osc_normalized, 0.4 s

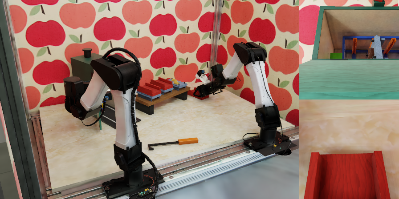R 541 -334 23, 79 21 -57, 26 -97 1, 64. L 405 330 210, 83 -55 0, -1 -1 -100, 50. Camera -699 577 632, 83 -40 -40, -43 -90 0

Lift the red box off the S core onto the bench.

[-0.001, -0.003, 0.003, 0.000, 0.000, 0.000, -0.12, 0.000, 0.000, 0.000, 0.000, 0.000, 0.000, -0.01]
